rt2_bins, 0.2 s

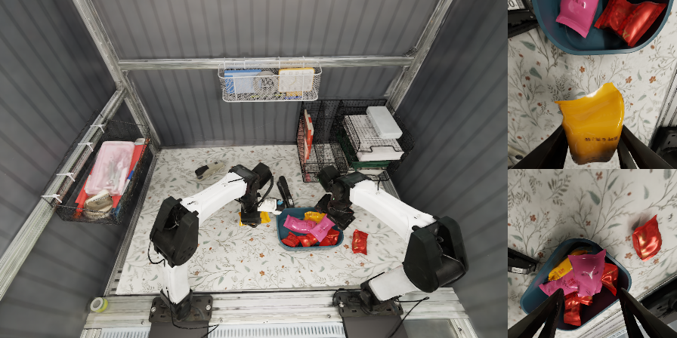R 259 -223 119, 8 -8 -99, -75 -67 -1, 73. L 272 60 114, -4 -10 -99, -100 3 3, 55. Camera -114 52 879, 63 0 -78, -2 -100 -2

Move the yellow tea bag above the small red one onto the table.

0 129 132 128 128 127 125 39 129 132 128 129 128 128 214
